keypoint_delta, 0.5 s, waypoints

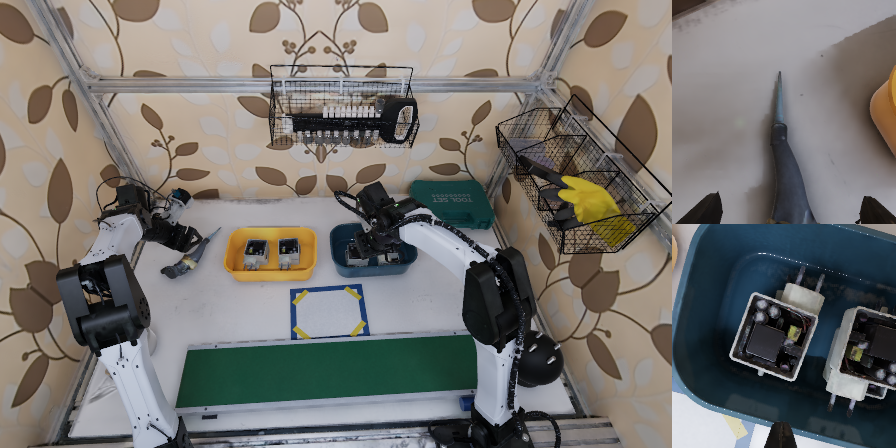R 102 742 554, -13 93 35, 94 0 34, 0. L -398 760 612, 27 80 54, 90 -1 -44, 76. Camera 867, 1 76 65, 100 -2 0

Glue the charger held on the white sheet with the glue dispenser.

R536493523455496511578496520 L500502500497499502505500499
